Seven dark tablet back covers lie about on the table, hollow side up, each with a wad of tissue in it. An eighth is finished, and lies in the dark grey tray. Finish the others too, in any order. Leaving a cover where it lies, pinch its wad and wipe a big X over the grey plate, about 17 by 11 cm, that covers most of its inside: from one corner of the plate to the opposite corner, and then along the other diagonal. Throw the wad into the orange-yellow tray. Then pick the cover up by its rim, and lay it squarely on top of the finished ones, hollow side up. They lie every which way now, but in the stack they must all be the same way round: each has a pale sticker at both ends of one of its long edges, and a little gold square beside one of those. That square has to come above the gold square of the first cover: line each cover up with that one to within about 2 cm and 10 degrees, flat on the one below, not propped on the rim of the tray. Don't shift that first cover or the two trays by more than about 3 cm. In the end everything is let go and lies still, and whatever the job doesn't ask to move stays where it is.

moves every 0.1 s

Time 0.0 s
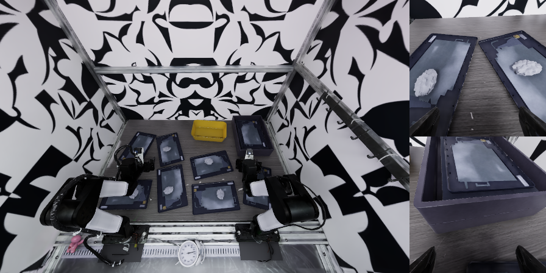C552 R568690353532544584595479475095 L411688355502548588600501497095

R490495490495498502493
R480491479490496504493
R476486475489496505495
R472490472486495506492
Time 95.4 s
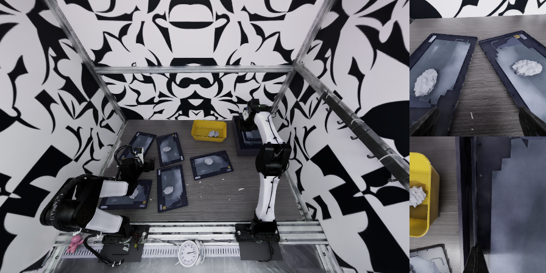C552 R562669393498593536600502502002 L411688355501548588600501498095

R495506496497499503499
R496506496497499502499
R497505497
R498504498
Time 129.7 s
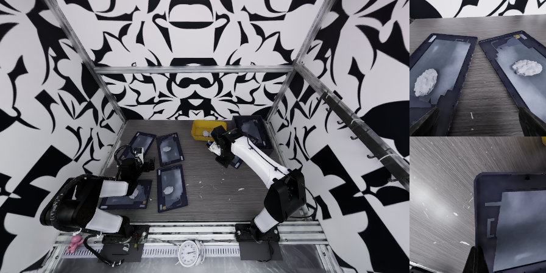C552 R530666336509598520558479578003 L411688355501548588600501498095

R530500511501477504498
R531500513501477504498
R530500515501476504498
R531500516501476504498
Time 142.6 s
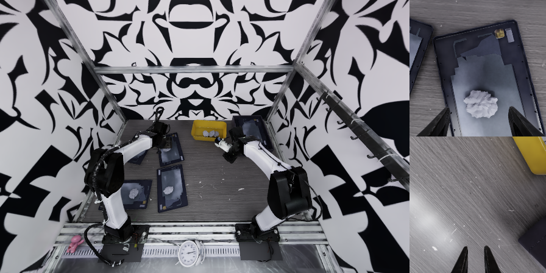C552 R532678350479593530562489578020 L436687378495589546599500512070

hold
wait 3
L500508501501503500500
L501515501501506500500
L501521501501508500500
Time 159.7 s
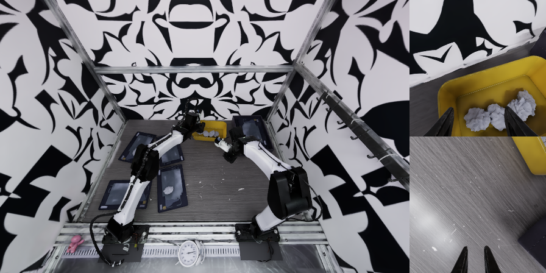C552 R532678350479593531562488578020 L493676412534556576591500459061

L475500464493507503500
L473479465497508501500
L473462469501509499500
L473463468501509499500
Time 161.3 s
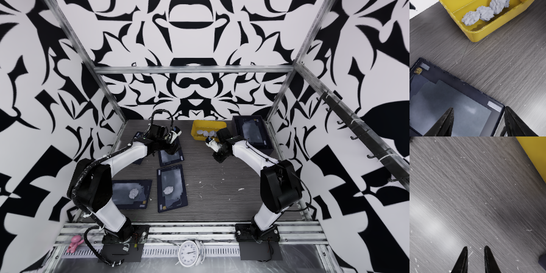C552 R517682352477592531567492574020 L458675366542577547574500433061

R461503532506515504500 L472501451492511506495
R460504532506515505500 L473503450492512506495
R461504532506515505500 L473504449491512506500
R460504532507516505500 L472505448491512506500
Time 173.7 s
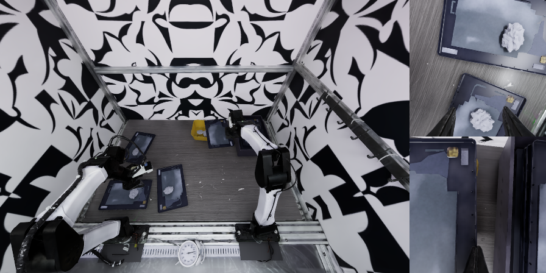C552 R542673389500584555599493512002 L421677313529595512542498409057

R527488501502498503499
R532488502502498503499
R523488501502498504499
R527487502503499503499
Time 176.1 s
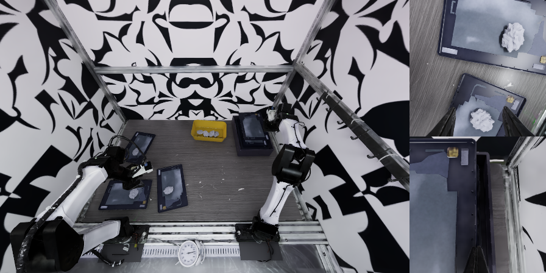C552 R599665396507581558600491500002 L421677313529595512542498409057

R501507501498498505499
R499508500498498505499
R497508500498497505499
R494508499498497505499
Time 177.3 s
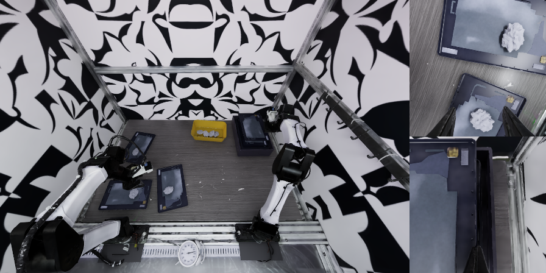C552 R599668396502583556600496502002 L421677313529595512542498409057

R500498500
R500498500
hold
R500498500
R500498500
R500498500
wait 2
R500506500
R501513500
R501518500
R501520500
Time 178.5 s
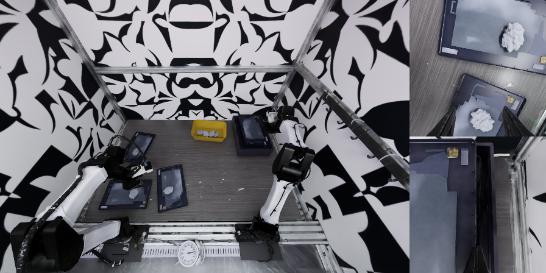C552 R599671396502583556600496502002 L421677313529595512542498409057

R502517501
R502513503
R502513503
R502513502
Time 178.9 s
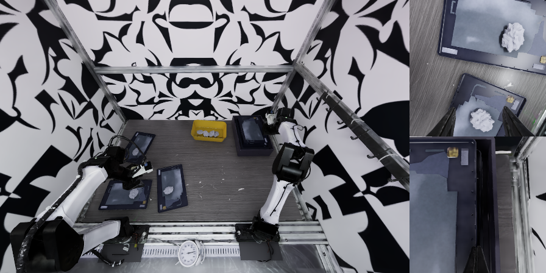C552 R599674396502583556600496502002 L421677313529595512542498409057

R502515501
R502514501
R502512500
R502510500
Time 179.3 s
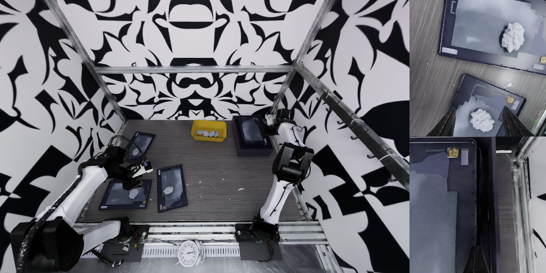C552 R599675396502582557600496502002 L421677313529595512542498409057

R502509500
R501510499
R501510499
R501508499
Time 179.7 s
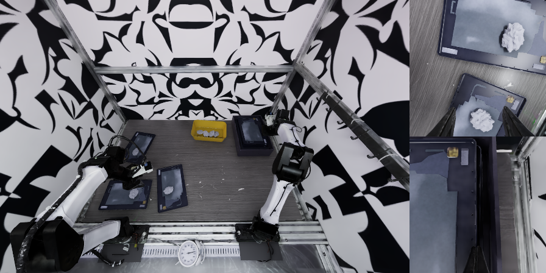C552 R599676397502582557600496502002 L421677313529595512542498409057

R502504500
R501504499
R501504499
R501504499
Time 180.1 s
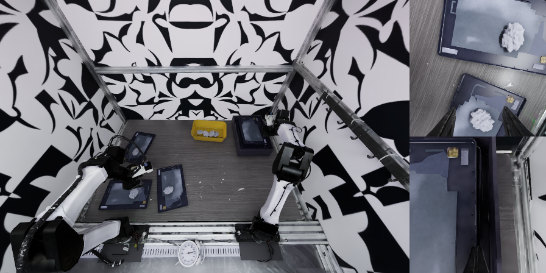C552 R599677397502582558600496502002 L421677313529595512542498409057

R501503499
R501503499
R501503499
R501503499
R501503499
R501503499
R501503499
R501502499
R501502499
R501502499
R500502499499500500515
R500502499499500500515
R500501499499500500511
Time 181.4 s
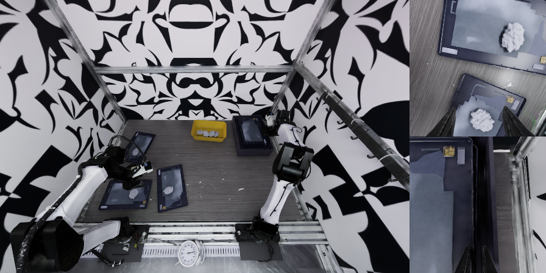C552 R600677397503582557600495501016 L421677313529595512542498409056

R497500499
R497500499
R497500499
R497487492
R497474485
R497461479
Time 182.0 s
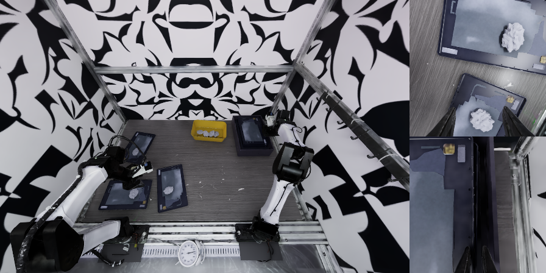C552 R600677395502583556600496502016 L421677313529595512542498409056

R498461481
R489455477502495500500
R480448477506491500500
R477449479508490500500
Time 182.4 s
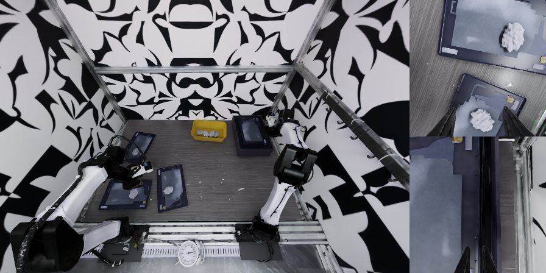C552 R599673390500586552600498503016 L421677313529595512542498409056

R467460478508486501500
R459476480507483501500
R454488480505482502500
R450489483507480502500
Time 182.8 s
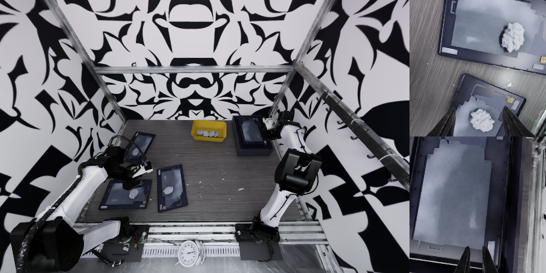C552 R591670382493586551599500514016 L421677313529595512542498409056

R449484487509479502500
R452479488511480502500
R452478488512480502500
R451480487511479503500
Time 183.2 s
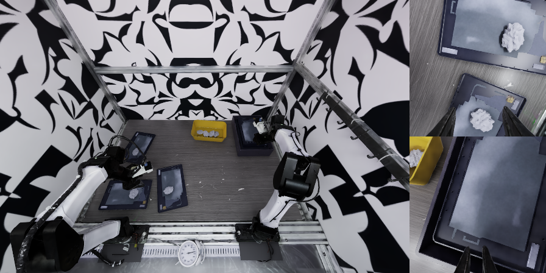C552 R576672376480585549594503534016 L421677313529595512542498409056

R451483486510479503500
R451484486510479503505
R451486484510479504505
R452486484510480504500
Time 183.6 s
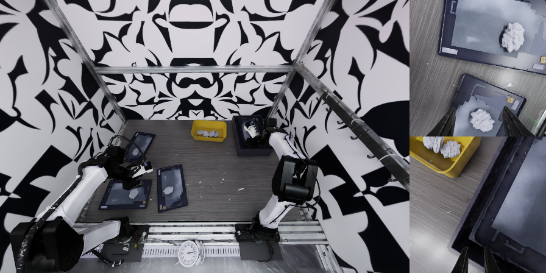C552 R562674370468583545586505550020 L421677313529595512542498409056

R452487484509480504500 L514504498
R452488484509480504500 L528509496
R452490483509480505500 L539513493500498500500
R465488488508485504500 L527511495500496500500
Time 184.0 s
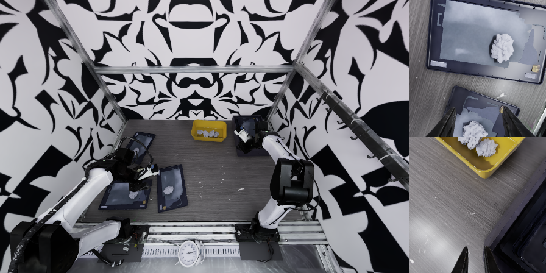C552 R550676365459582540576507565020 L429679310530595509538497408056

R465489488508485505500 L525511499501493500500
R463490487508485505500 L529511501502493501500
R457494483507483505500 L536514498501495501500
R464492485507485505500 L527511500501494501500
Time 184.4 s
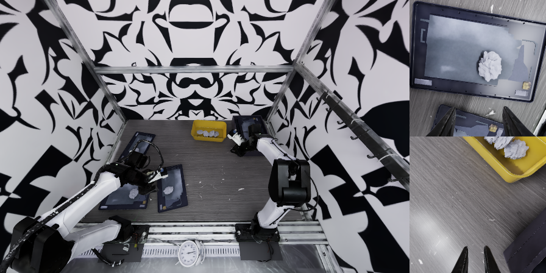C552 R542679362453581535568508573020 L438682308530595509538497408056

R469489488507487505500 L520510503502492500500
R474487491507489505500 L518510503501493501500
R474488490507489504500 L518511501501495501500
R474489490506490505500 L517510502501496501500
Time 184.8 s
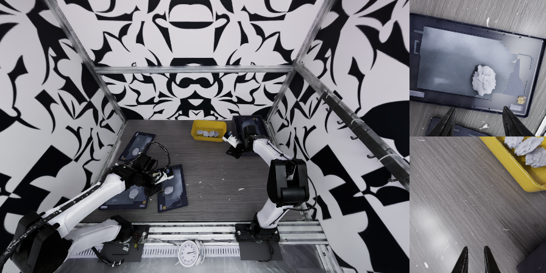C552 R534680359448580530560508580020 L446684308530595511541497409056

R478490490505491505500 L512509503501495501500
R482489492505492504500 L510509503501496501500
R483489492505493504500 L509508502501496501500
R483490492505493504500 L509508501501497501500
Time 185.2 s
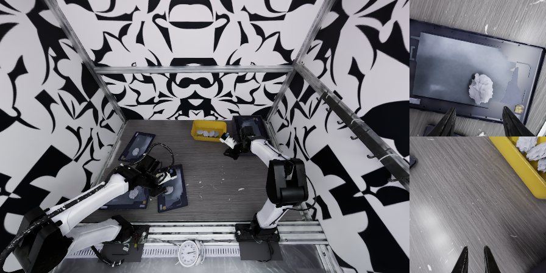C552 R531680358446579529556508582020 L449685308529595511543498410056

R483491492504493504500 L509508501
R484491492504493504500 L508508501
R486490493504495504500 L505508501
R489490494504496504500 L502507502
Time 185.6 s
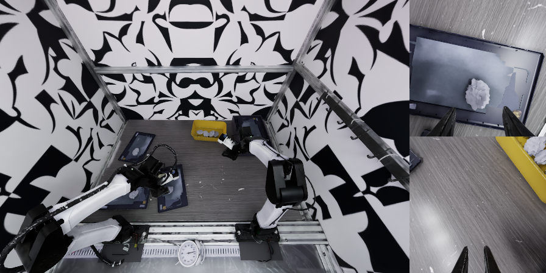C552 R528681357445579527553508584020 L451685307529595512544498410056

R491490494504496504500 L501506502
R491489495504497504500 L500506502
R491489495504497504500 L500506502
R492489495504497504500 L500506501
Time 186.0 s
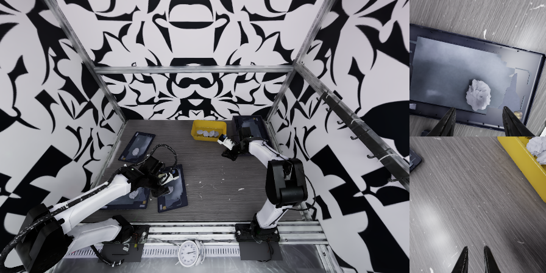C552 R528681356444578527552508585020 L451686308529595512544498410056

R493489496503497504500 L501504501
R495488499503498503500 L501502501
R497493500502499502500
R498497500
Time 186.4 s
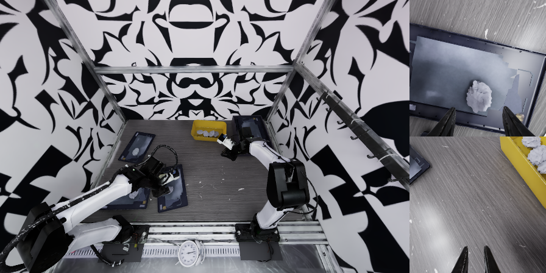C552 R526678356441576528550508586020 L452687308528595513545499411056

hold
hold
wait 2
L500509499
L500517499
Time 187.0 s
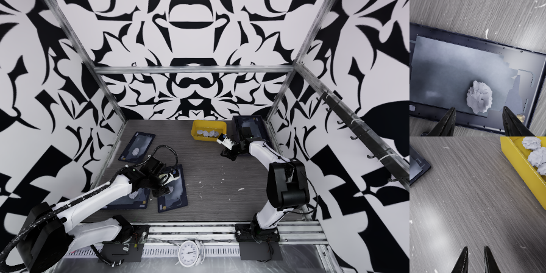C552 R526678356441576528550507586020 L452687308528595513545499411056

L501520500500499500500
L503517502
L504511505502499498500
L504508506502499498500
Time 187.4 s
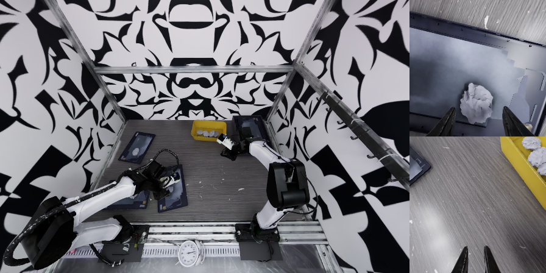C552 R526678356441576528550507586020 L451694306527596511546498411056

L503507505
L503506505
L502507503
L502507503
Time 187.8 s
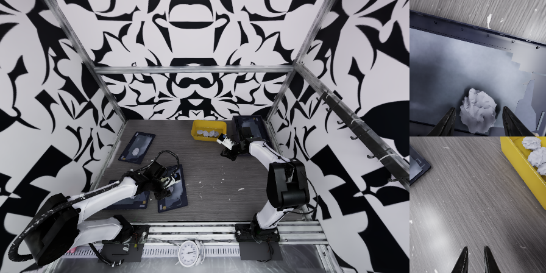C552 R526678356441576528550507586020 L452697307527595512546498411056

L502504503
L502501503
L502499503
L501499502
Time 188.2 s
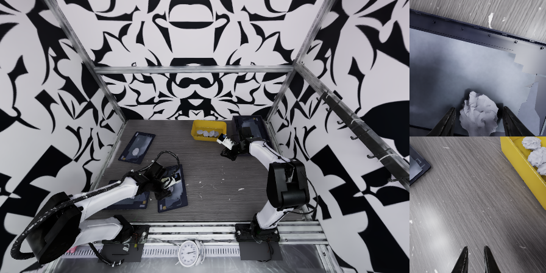C552 R526678356441576528550507586020 L452698308528595513546498411056

L501499501
hold
hold
L501498501500499500491
L500498501500499500491
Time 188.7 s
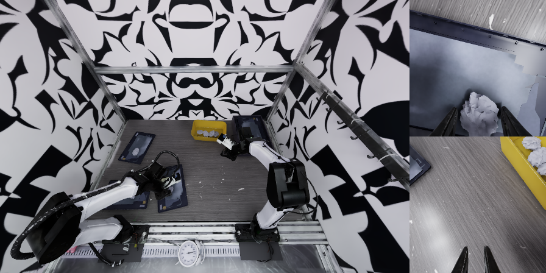C552 R526678356441576528550507586020 L452698308528595513546498411050

L500498501500499500460
L500498501501500500460
L500498501501500500467
L500498500501500500468
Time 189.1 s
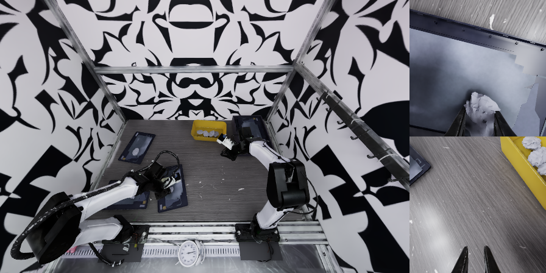C552 R526678356441576528550507586020 L452698308528595513547498412032

L500498501501500500468
L500498500501500500468
L503490511500498500490
L505483521500495500490
L508476531501493500490
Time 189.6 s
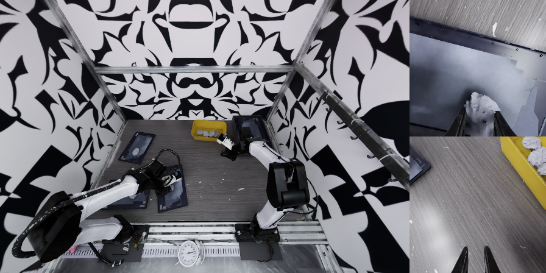C552 R526678356441576528550507586020 L453697309528595513547499412032

L508476534500491500490
L505486537499489501490
L504496539497488501490
L504502540497488501490
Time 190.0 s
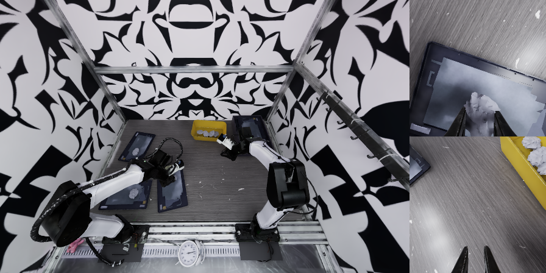C552 R526678356441576528550507586020 L457691323527595517556499417032

L505505541498487501490
L507506544500487500490
L508506546501487500490
L505507534501485500490
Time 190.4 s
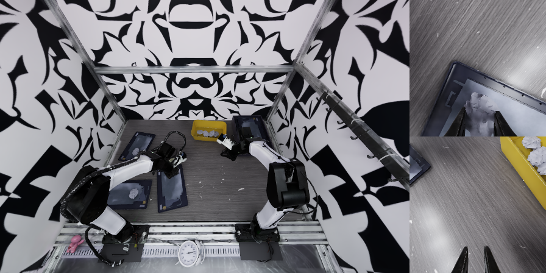C552 R526678356441576528550507586020 L459694333524596518564498423032

L502506522502483500490
L500506511501482499490
L499507509501481499490
L499511505500486500490
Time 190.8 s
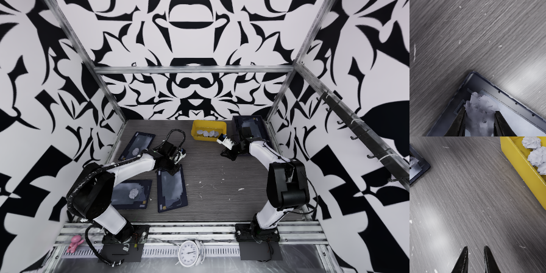C552 R526678356441576528550507586020 L459695339521595523577499436032

L499514502500491501490
L501515497500495501490
L502514492
L498510479
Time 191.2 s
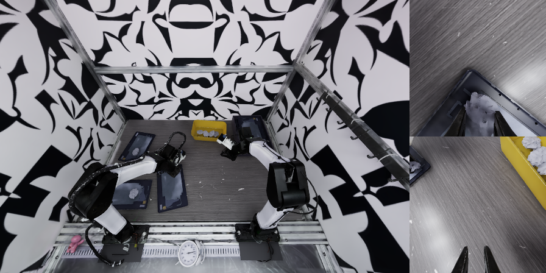C552 R526678356441576528550507586020 L459698337519595525580500441032

L493506469
L492504470
L489505462496500501490
L487505461496500501490
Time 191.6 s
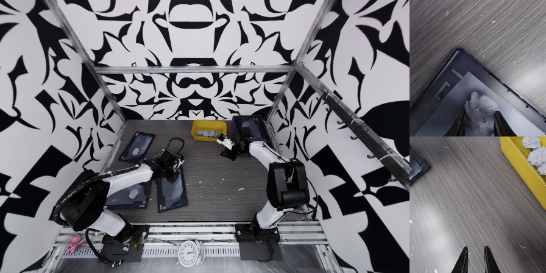C552 R526678356441576528550507586020 L458698329520594528581500441032

L484505456497500502490
L482505452496500502490
L482505452496499503490
L483505455497499503490
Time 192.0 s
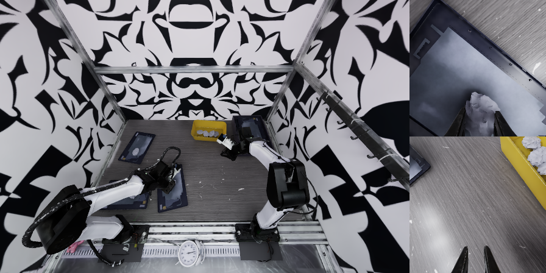C552 R526678356441576528550507586020 L455698315521594527580499440032

L482505454497498503490
L481505454497498503490
L480505456497497503490
L480505456497497503490
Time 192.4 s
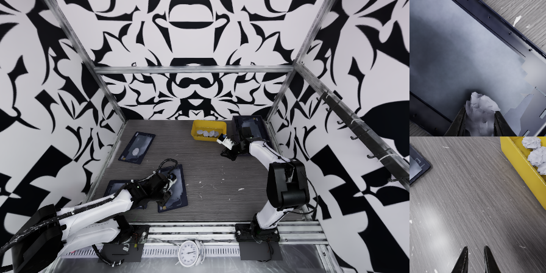C552 R526678356441576528550507586020 L452698303522594527579499439032

L479505457497497503490
L483494470497497504490
L486484483497496504490
L487481509497496504490
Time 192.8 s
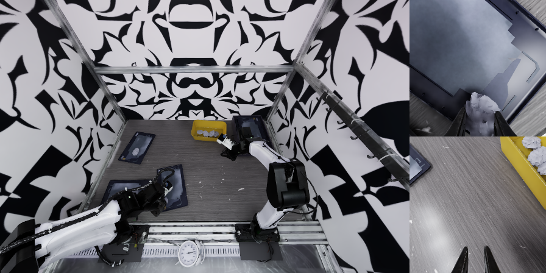C552 R526678356441576528550507586020 L448697292522594525579498439032

L489481528499497503490
L490484540
L493491541499503502490
L496495541499506501490
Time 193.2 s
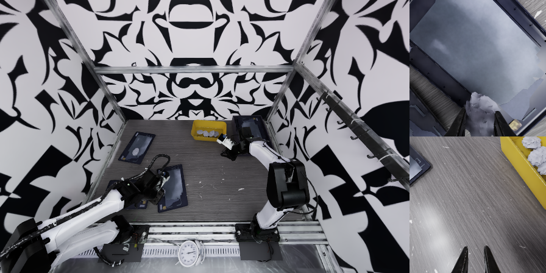C552 R526678356441576528550507586020 L443693304516596525584500446032

L498497541500507500490
L501494546502507497490
L502493549503507497490
L502494549503507497490
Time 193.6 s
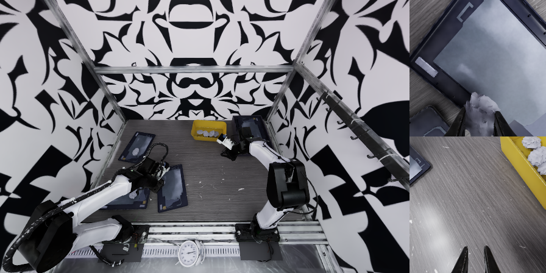C552 R526678356441576528550507586020 L440693317515596523584500445032

L502497548503506497490
L500500548503506497490
L499502548503505497490
L501503534503505498490
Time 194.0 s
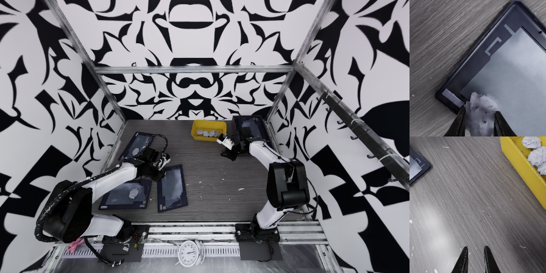C552 R526678356441576528550507586020 L438695330516596523583500444032

L504503521503505498490
L505503510502504498490
L505505507502503497490
L504507505501503498490
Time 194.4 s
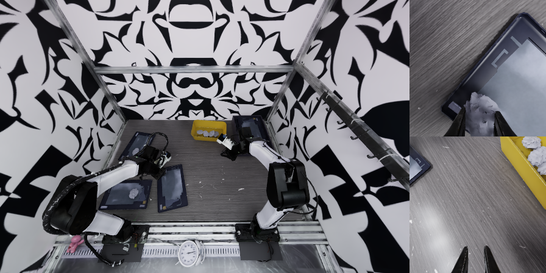C552 R526678356441576528550507586020 L439696333517595525582500442032

L503510504500502498490
L502512496
L502512490
L512509479
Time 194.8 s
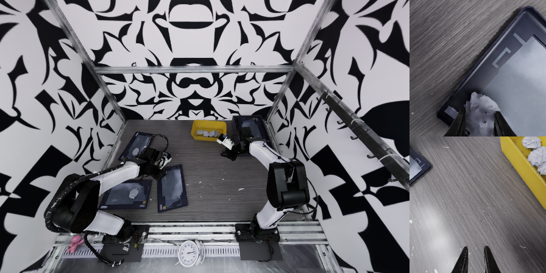C552 R526678356441576528550507586020 L439699333517595525582500442032

L522504472
L521504473
L522505468496501498490
L521505467496498499490
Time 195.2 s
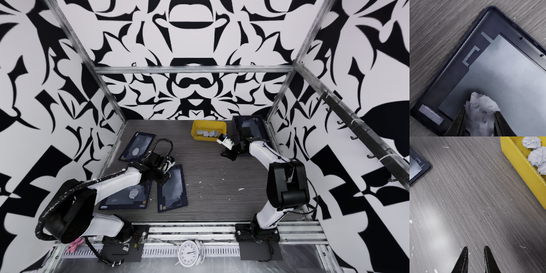C552 R526678356441576528550507586020 L446698327519594528580502440032

L522505464496499500490
L525505460496499500490
L522505462496497500490
L520505464496496500490
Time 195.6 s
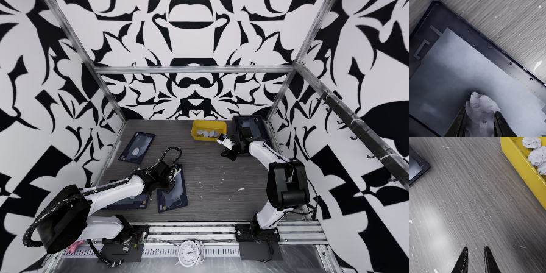C552 R526678356441576528550507586020 L456698316520594527578501438032

L520505464496496501490
L520505464496495501490
L518505465496496501490
L517505465496495502490
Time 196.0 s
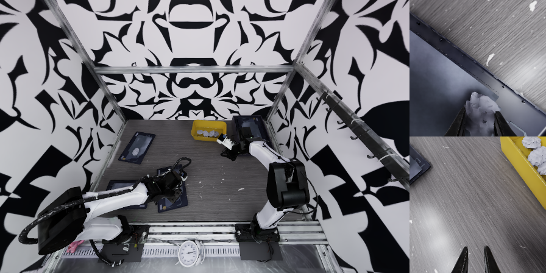C552 R526678356441576528550507586020 L465698306521594527578500438032

L516505467497495502490
L510505475497495502490
L503480487497495502490
L497456496497496503490
